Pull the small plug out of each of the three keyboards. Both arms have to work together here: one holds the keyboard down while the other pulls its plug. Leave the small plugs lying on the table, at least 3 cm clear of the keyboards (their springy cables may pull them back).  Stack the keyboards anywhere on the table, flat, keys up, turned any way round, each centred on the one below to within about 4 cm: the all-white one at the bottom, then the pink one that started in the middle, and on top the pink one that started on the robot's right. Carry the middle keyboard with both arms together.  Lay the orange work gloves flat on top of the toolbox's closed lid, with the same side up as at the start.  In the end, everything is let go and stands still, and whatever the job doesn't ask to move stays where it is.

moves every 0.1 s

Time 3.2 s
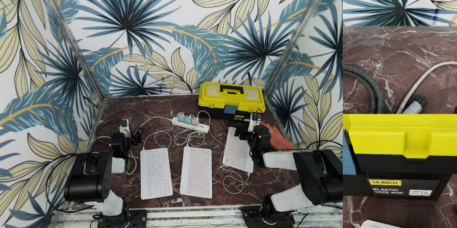C552 R595684375514537592599501485092 L440684372500532595600499501093

R496499493499498500500 L500499498498500500500
R492498486497497499500 L500498497496500500500
R483497475494494498490 L501496494492499500488
R475494469493492497490 L502491492490499500488
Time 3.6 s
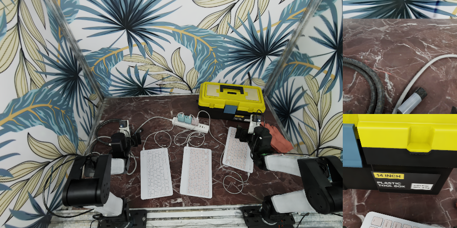C552 R592683371511538592599500488085 L440685370500538593600499501084

R469497464491490496495 L503489492489499499493
R480504471491494496500 L502493494490499499500
R480511471489495495492 L503501492488499499490
R478514471487495495492 L503505490486498500490
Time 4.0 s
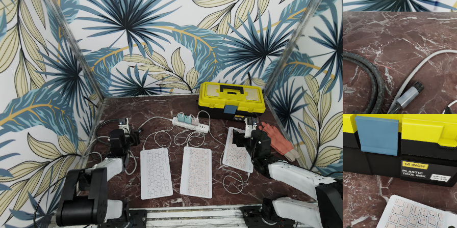C552 R583680363502543590600498499077 L440684368499546589600498502074

R471512467487493495495 L505501489485498500495
R481508474490496496500 L503495493490498500500
R481506476491498496492 L502495492490498500491
R478505477490498496492 L503499490488498499491
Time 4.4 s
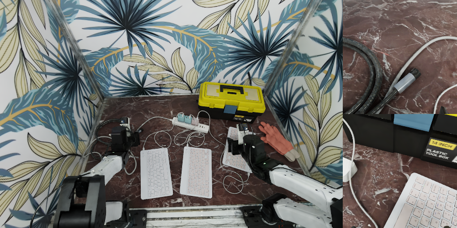C552 R573684354496553585599493509070 L442684366499557582600498503066

R469500476491495496500 L505499489487498499494
R480495484494498498500 L504495493491498500500
R481496485494499497492 L503496492490498500490
R477498483493498497492 L503497491489498500491
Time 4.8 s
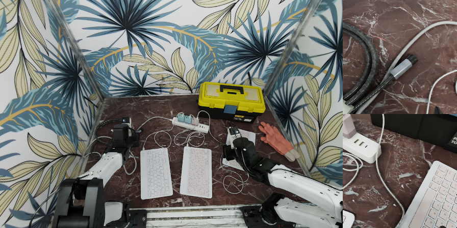C552 R563684348491560580598491518062 L443685363499566575600498503056

R467498480493496497500 L505496490488498500495
R477499485494498497500 L504494492491498500500
R480501486494499496492 L504497491490498500491
R477501485493498496492 L503498490489497500491
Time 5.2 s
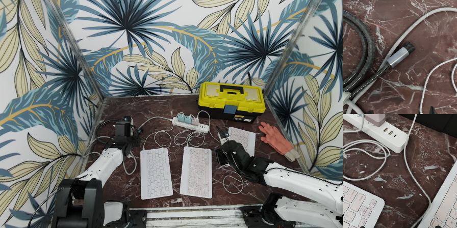C552 R553685342486566574596490527055 L445685360499574567600498504048

R467500482492496496500 L505498490487497500495
R476499487494498497500 L503498492490498500500
R477500488494498497492 L503502490488498500490
R475502486494498497492 L503505488487498500490
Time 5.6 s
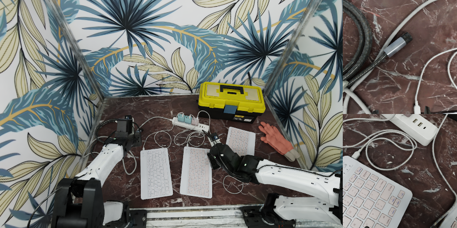C552 R542686337483572567593490534048 L447685358499581559600497506039

R466502483493495496495 L505504489485498500494
R474500488495497497500 L504502491489498500500
R475500489494497497494 L503502490488498500494
R472501487493496497495 L504503488487498501494
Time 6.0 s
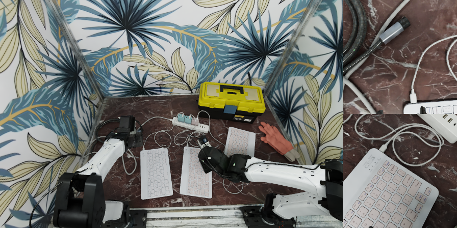C552 R532686333481576562590489541042 L449686356499587550600497507032

R463503483492494496500 L505503489486498501500
R472503485493495497500 L504502491489498501500
R473504485492495497500 L503502489488498501500
R471504485492495497500 L503503488487497501500
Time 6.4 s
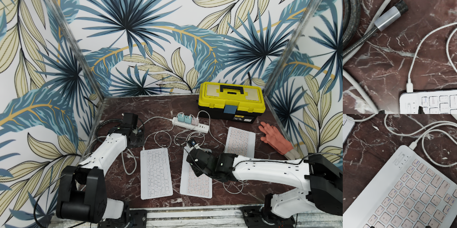C552 R521688329479581555587490548040 L450688354499592540600498508031

R462505482491493496500 L505503488486498500500
R471504485492494497500 L504502489488498500500
R473505484492494496500 L504503488487498500500
R472506484491494496500 L505503487486498500500
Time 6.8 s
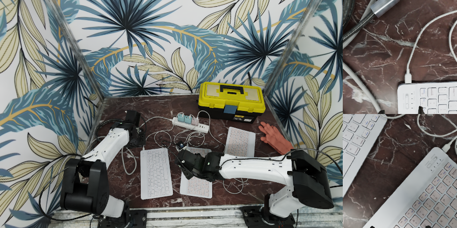C552 R510689325477585547583492555040 L452689352498596529600499510031

R462507481490492496500 L507504487485499500500
R471507484492493496500 L506503488488499500500
R473507484492493495500 L506504487487499499500
R472507483491493495500 L506504486486498499500
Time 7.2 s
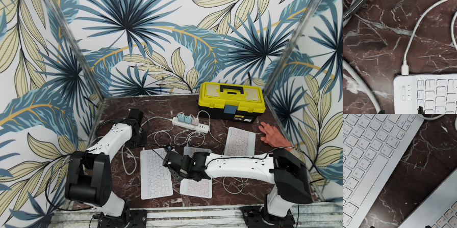C552 R499690321475589538579495562040 L453691350498598519599500511031

R463508482491491495500 L507504487484498499500
R473508483492492495500 L506503487487499499500
R477510483493493494500 L505503487488499499500
R481510485494494494500 L504503487489499500500
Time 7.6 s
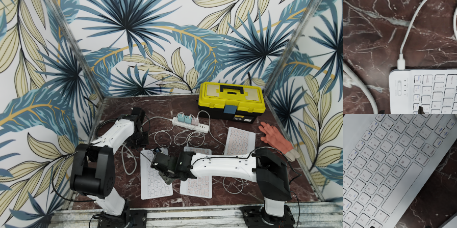C552 R488692317474592530574499567040 L455692349499600509599500512031

R478509486494494495500 L505503489490499500500
R481509486495494495500 L505503489491499500500
R486508488496495495500 L504502490492499500500
R490507490497495495500 L503500491492499500500
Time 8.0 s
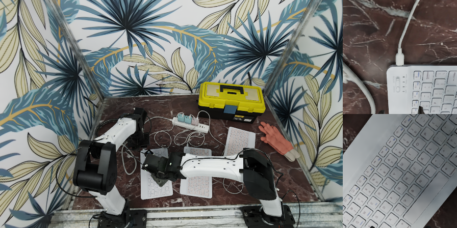C552 R481694315474593525572501570040 L456694347499600503599501512031

R495506491497496495500 L502499493494499500500
R496507492498497496500 L502499493495500500500
R496507493499498496500 L501500493495500500500
R495508493499498496500 L502501493496500500500
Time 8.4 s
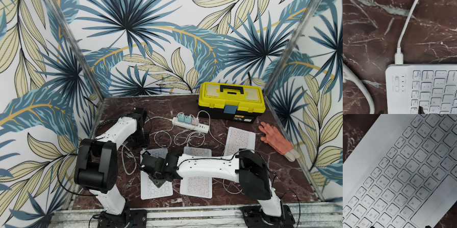C552 R479695314475594524570501571040 L456694347499600502599501513031

R494509493499498497500 L502501493496500500500
R494509493499499497500 L502501493496500500500
R497507494499499497500 L501501493496500500500
R497505495 L501501493496500500500
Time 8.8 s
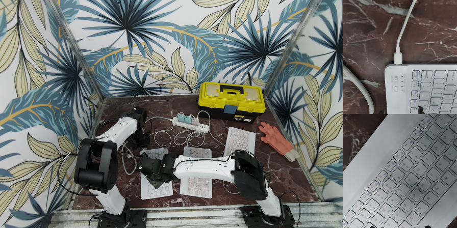C552 R476696313475594523570501572040 L456694347499600502599501512031

R500503495 L501501493496500500500
R501503496 L501501493496500500500
R501504496 L500501493496500500500
R501504496 L500501495497500500500
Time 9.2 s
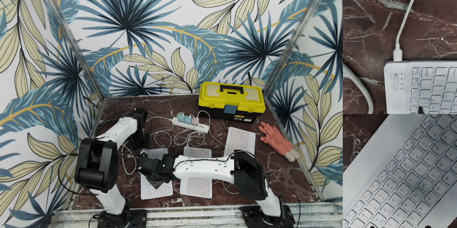C552 R476696313476594523570501572040 L456695346499600500599501512031

R501504496 L500500497
R501502497
R501501499
hold
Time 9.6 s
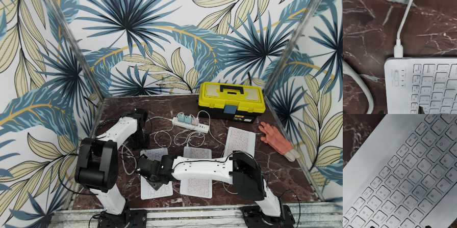C552 R477697312478595522569499573040 L456695345499600498599501512031

L500499502
L500499502
hold
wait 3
R498503502 L498506512
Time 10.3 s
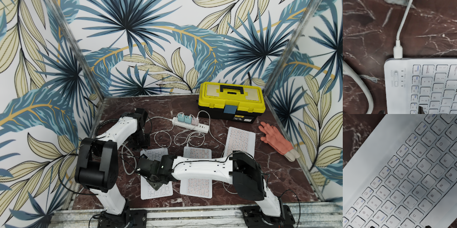C552 R477697312478595522569499572040 L456695345500600498599501512031

R497506503 L497512523
R494511506 L496519530500499500500
R493514508 L494520530
R492511508 L493515524
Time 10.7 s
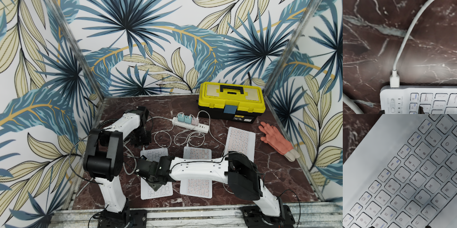C552 R476701312479595522569498572040 L456701353499600496599501513031

R492510508 L495514515
R491508508501500503500 L497514508503501500500
R491507509501500503500 L497515504
R493507509 L496517499
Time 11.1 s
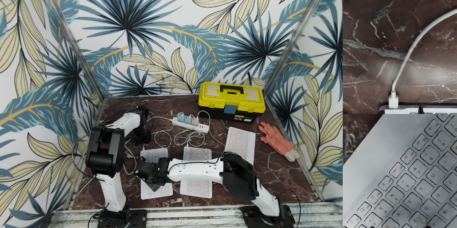C552 R474705312479595522569499572040 L456703356500600499599500514031

R495506509 L496517496
R495505508 L497516496
R496503507 L497513497
R498505506 L497512497
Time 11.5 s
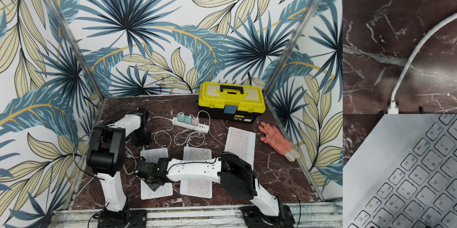C552 R473706313479595522569499572040 L456706356500600499599500514031

R500507505500499500500 L497511495
R501507504 L497511495
R503507504 L497509495
R502505504 L497508495
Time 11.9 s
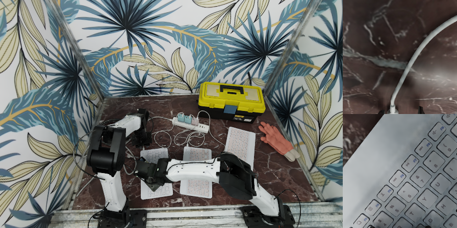C552 R473707313479595522569499572040 L456708356500600499599500514031

R502504504 L497507495
R502504504 L497507495
R502504504 L497506494
R502504504 L497505495
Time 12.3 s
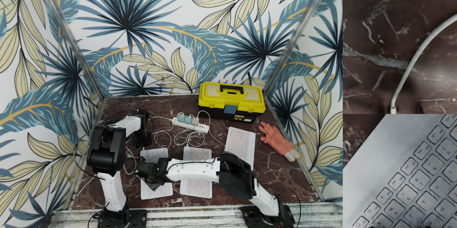C552 R473707314478595522569499572040 L456709355500600498599500513031

R503503502 L498503498
R502502500 L498501500
R502502500
R502502500
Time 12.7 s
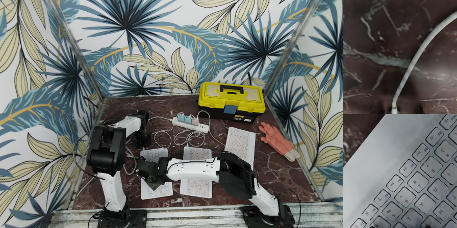C552 R473707314478595522569499573040 L456709355500600498599500513031

R502502500
R502502499
R502502500
R502502500
R502502500
R502502500
R502502500
R502502500 L499500500500500500469
R502502499 L500500500500500500469
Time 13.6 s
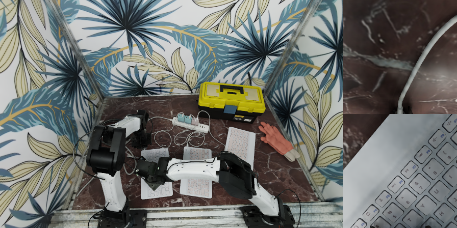C552 R473707314478595522569499573040 L456709355500600499599500513011

R502502499 L499501499499500501488
R503502499 L500501499499500501491
R503502499 L500500499499500501491
R502502499 L500500499499500501491
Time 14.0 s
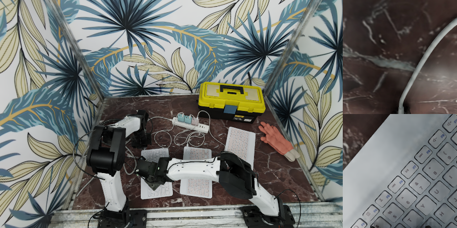C552 R473708314477595522569499573040 L456709355500600499599500513009

R503502499
R502502499
R503502499
R503502499
R503502499
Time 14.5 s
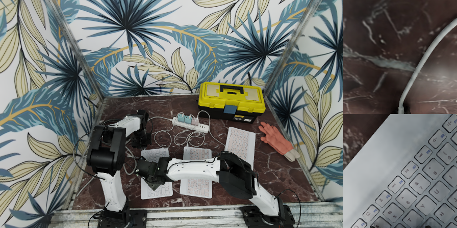C552 R473708314477595522569500573040 L456709355500600498599500513009

R503502499
R503502499
R502502499
R503502499
R503502499
R502502499
R502502499
R503502499
R510512493497500495500
R517522488495499491500
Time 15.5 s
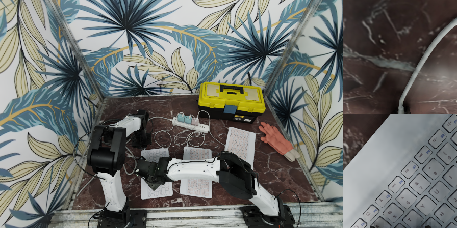C552 R473708314477595522569500573040 L456709355500600498599501512009

R523529483493499488500 L500500504502499500491
R529536480491498484500 L500498509505499500491
R529536480492498485500 L500496519509499500491
R530537481491498484500 L500493529513499499491
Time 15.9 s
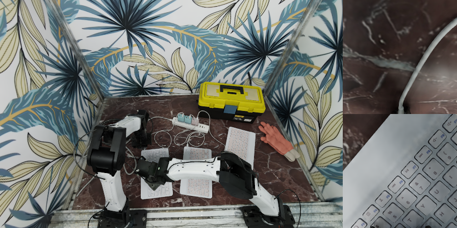C552 R473708314477595522569500573040 L456709355500600498599501512009

R530537481492499484500 L500491537517500499491
R530536482492499484500 L500488544520502499491
R530536481492499484500 L499486549522497500491
R530536482492499484500 L499484553524491500491
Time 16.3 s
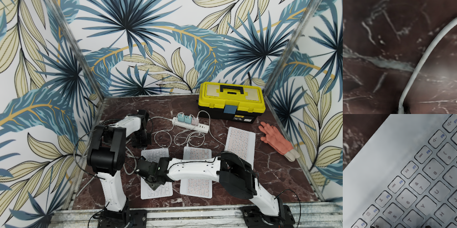C552 R473708314477595522569500573040 L456709355499600498599501512009

R530536482492499484500 L500484554524498499491
R530536482492499484500 L500483555524506499491
R530536482492499484500 L500483555524500499491
R530536482492499484500 L500483554524491500491
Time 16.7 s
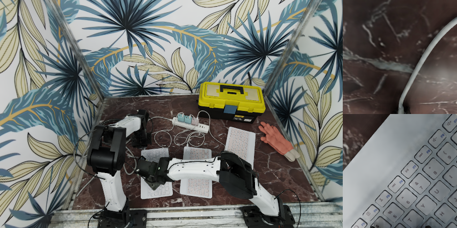C552 R473708314477595522569500573040 L456709356499600499599501512009

R530536481492499484500 L500483554524497499491
R530536481492499484500 L500483554524506498491
R530536481492498484500 L501483554524502499491
R530536481492498484500 L500483553524495499491
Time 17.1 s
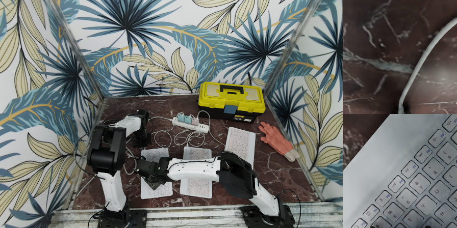C552 R473708314477595522569500573040 L455709356499600499599501512009

R528534483492499485500 L499486554519494499491
R526531484493499486500 L498489555515496499491
R523528486494499487500 L497491556511498499491
R521526485494499488500 L496494552509499498491
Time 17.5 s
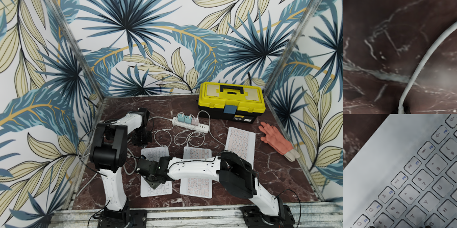C552 R473707315476594522569500572040 L455709358498600496599503512009

R500500500500500500500 L500500500500500500491
L500500500
R501501498 L502497492
R502502495 L502496495
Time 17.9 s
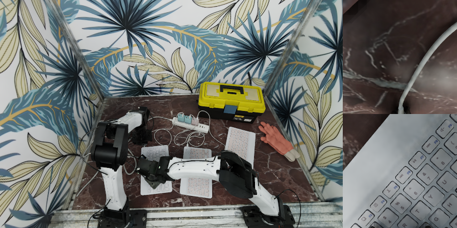C552 R473707316476594523570500572040 L455709360497600496599503512009

R502502494 L502497495
R502502494 L500497495
R510513487495498493500 L501497495502498498491
R519524481492497488500 L501497495503498496491
R519524483493497488500 L501498495502498496491
R523530479491497485500 L502496501503498497491
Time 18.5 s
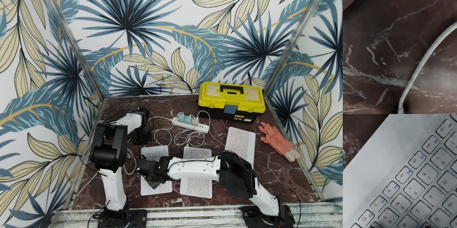C552 R473708315476595522569501572040 L455709359497600498599503512009

R529536475490496483500 L503495507505498497491
R530538474489496482500 L503493517509498497491
R532539473489496482500 L503490527513498497491
R532539473489496482500 L503487535517500496491
R532539473489496482500 L502484542520502496491
R531539473489496482500 L502483547522496497491
R532539473489496482500 L502481551524489497491
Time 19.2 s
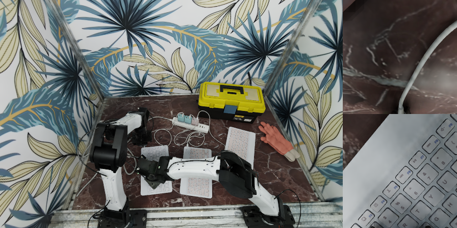C552 R473708315476595522569500572040 L455709359497600498599503513009

R531539473489496482500 L502480552525497497491
R532539473489496482500 L503480553525507496491
R532539473489496482500 L503480554525500497491
R532539473489496482500 L502479554525490497491
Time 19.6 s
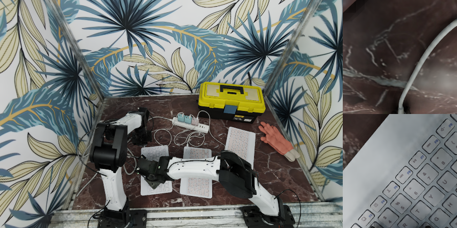C552 R473708315476595522569500572040 L455709359497600499599503512009

R532539473489496482500 L502479554526496496491
R532539473489496482500 L503479555526506496491
R532539473489496482500 L503479555526500497491
R532539473489496482500 L502478555526490497491
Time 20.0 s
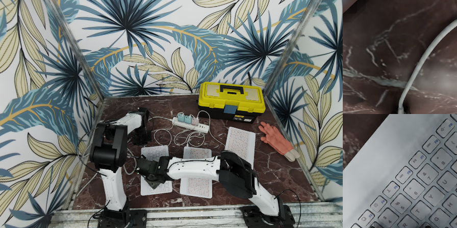C552 R473708315476595522569500572040 L455709359497600499599503512009

R532539473489496482500 L502479555526497496491
R532539473489496482500 L502479555526506496491
R532539473489496482500 L503479555526502496491
R531539473489496482500 L502479555526494497491
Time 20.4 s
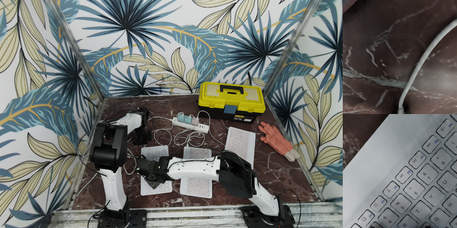C552 R473708315476595522569500572040 L455709359497600499599503512009

R529536475490496483500 L501481555521493497491
R526533477491497484500 L500484556517495497491
R524530479492497486500 L499487556512497497491
R522528481492497487500 L499490556510498496491
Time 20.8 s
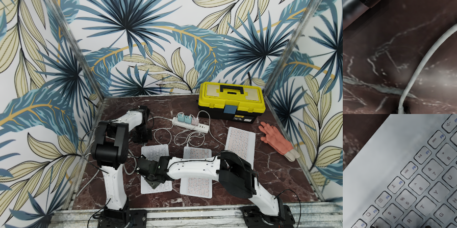C552 R473707316476595522569500572040 L455709362497600495599504513009

R514517488495498491500 L497493550507499496491
R505507494498499496500 L496497542503500496491
R507498496499499497500 L497497535504500497521
R508490498500500499500 L499497525505500497521
